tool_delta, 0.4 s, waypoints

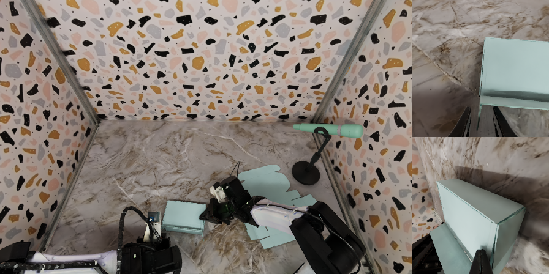R -18 807 298, -77 64 3, 63 77 -5, 0. L -166 796 239, 3 66 75, 100 -2 -2, 24. Camera 859, -1 76 65, 100 1 0

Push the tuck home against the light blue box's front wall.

R496510502496498502500 L495500503500498501501
